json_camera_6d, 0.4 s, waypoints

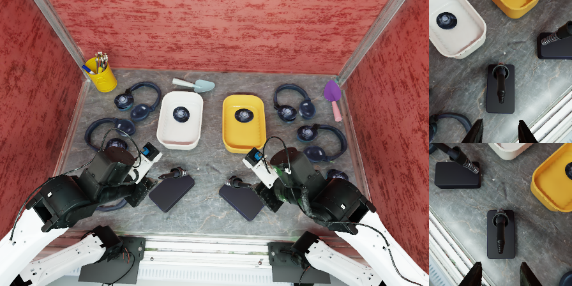R 119 107 662, -40 2 91, 68 -66 31, 33. L -176 95 672, 36 -4 93, 74 61 -27, 33. Camera 901, 1 -43 -90
{"right": {"position": [0.119, 0.107, 0.662], "rotation": [-0.614, -0.747, -0.254, 0.678, -0.664, 0.315], "gripper": 0.033}, "left": {"position": [-0.176, 0.095, 0.672], "rotation": [0.560, -0.790, -0.249, 0.744, 0.612, -0.268], "gripper": 0.033}}

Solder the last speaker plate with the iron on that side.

{"right": {"position": [0.125, 0.111, 0.653], "rotation": [-0.626, -0.746, -0.228, 0.676, -0.665, 0.317], "gripper": 0.034}, "left": {"position": [-0.177, 0.095, 0.672], "rotation": [0.560, -0.791, -0.247, 0.746, 0.611, -0.267], "gripper": 0.034}}
